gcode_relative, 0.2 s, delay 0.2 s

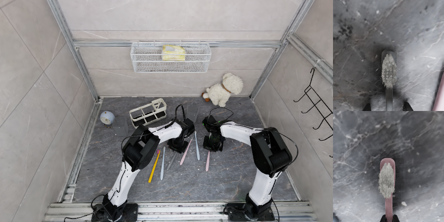R 308 -176 23, 3 0 -100, -31 -95 -1, 7. L 308 13 13, 0 -1 -100, -49 -87 1, 28. Camera -122 86 885, 64 -1 -77, -1 -100 1

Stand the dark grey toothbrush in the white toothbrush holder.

T1 G91 G1 X14.0 Y2.7 Z24.5 A-0.4 B-5.3 C1.1 S0.0
T2 G91 G1 X0.0 Y0.0 Z0.0 A0.0 B0.0 C0.0 S28.3
